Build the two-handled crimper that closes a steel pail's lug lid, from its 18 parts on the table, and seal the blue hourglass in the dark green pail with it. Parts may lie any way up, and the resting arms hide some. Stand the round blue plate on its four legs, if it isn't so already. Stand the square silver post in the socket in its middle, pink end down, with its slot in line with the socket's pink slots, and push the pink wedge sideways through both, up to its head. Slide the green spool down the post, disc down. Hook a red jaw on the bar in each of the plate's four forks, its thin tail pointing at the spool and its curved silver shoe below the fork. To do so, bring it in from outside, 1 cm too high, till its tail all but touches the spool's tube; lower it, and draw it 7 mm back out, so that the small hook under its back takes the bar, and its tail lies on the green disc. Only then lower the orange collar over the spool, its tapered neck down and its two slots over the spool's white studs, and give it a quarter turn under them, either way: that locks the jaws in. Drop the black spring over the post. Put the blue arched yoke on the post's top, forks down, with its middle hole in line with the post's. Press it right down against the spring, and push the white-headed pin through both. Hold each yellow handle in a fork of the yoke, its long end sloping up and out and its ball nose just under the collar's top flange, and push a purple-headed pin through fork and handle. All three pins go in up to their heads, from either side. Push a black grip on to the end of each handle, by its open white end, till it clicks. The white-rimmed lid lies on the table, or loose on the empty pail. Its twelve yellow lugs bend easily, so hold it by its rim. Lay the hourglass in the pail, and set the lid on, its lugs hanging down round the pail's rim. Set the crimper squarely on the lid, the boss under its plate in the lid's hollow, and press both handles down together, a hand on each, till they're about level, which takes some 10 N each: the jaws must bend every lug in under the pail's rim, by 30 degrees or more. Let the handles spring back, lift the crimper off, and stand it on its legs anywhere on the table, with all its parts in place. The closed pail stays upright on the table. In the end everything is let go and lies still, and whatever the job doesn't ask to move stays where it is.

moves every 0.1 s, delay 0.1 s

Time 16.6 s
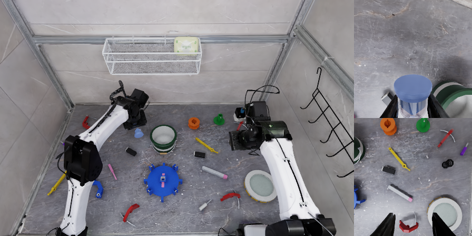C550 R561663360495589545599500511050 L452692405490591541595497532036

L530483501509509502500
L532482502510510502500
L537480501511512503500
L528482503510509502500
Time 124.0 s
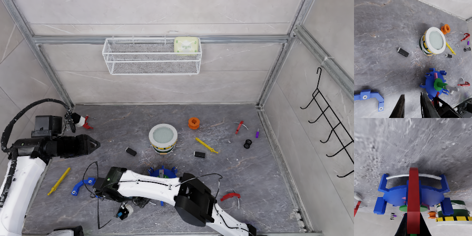C550 R474701327534586537428499569010 L425662355542574553589455492020

R506500506
R505500506
R504501505
R504501506
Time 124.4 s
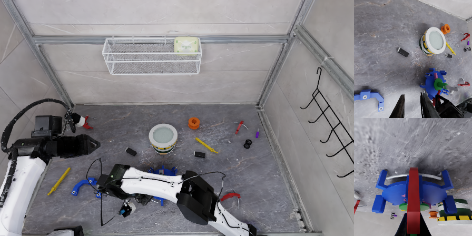C550 R476701330535586536428500569010 L425662355542574553589455492020

R503500505
R501500503
hold
R500503501
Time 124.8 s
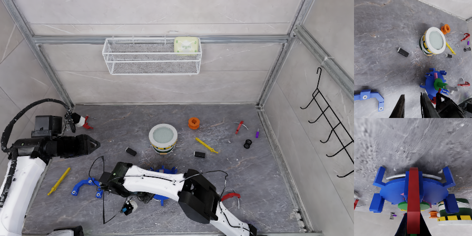C550 R477701331535586536428500569010 L425662355542574553589455492020

R502505503
R502504502
R501502502
hold
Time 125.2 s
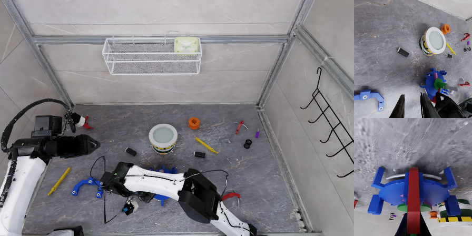C550 R478702332535586536428500569010 L425662355542574553589455492020

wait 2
R499503499
R499506499501500500490
R499509498502500499490
R498509498
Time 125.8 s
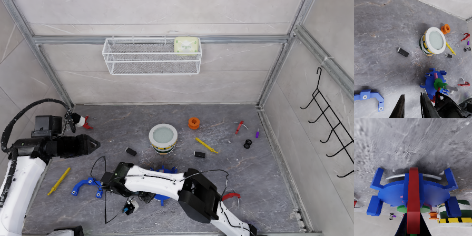C550 R478703332535586537428500569010 L425662355542574553589455492020

R498507498
R499506499
R499505499
R499505499
R499505499
R499505499
R499505499
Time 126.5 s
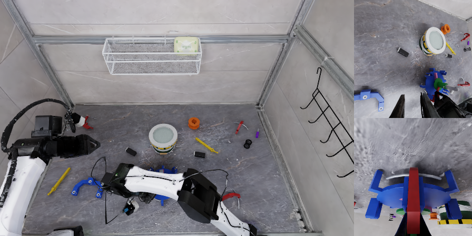C550 R478704332534586537428499569010 L425662355542574553589455492020

R499505499
R499505499
R500505499
R500505499
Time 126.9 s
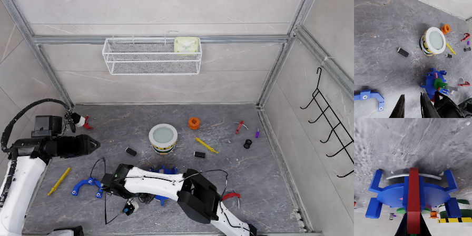C550 R478704332535586538428498569010 L425662355542574553589455492020

R500505499
R500504499
R500503499
hold
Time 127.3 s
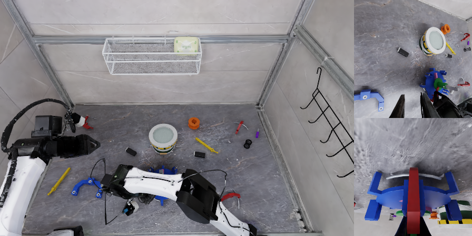C550 R478705332535585538428498569010 L425662355542574553589455492020

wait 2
R499500497
R497500495
R496500493
R495500492499499499490
R496500492
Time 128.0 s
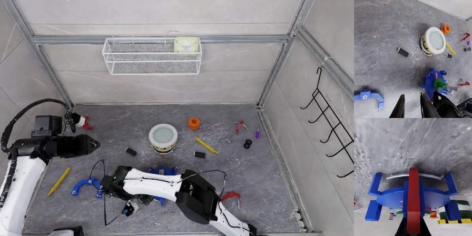C550 R477705331535585539428498569010 L425662355542574553589455492020

R497500494
R499500496
R499500496
R499500496
R499500496
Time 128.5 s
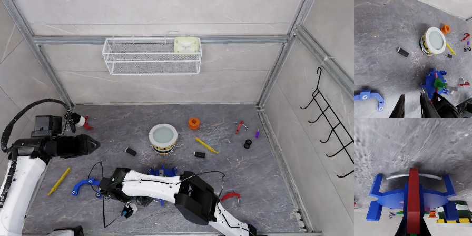C550 R476705330535585540427498568010 L425662355542574553589455492020

R500500497
R500500497
R500500497
R500500498
